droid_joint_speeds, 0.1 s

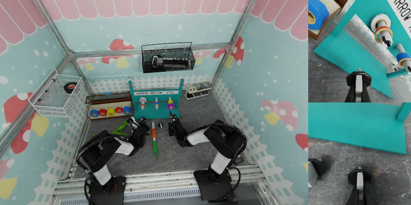R joints 38 100 32 27 20 18, 343 -119 29, 77 14 -62, 18 -98 -1, 7. L joints -45 101 29 52 -35 -58, 356 94 99, 95 -12 -29, 12 -71 69, 7. Camera -96 34 852, 64 -3 -77, -7 -100 -1

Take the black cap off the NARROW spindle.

[0.00, 0.00, 0.00, 0.00, 0.00, 0.00, 1.00, 0.11, -0.06, 0.27, -0.98, 0.33, 1.13, 1.00]
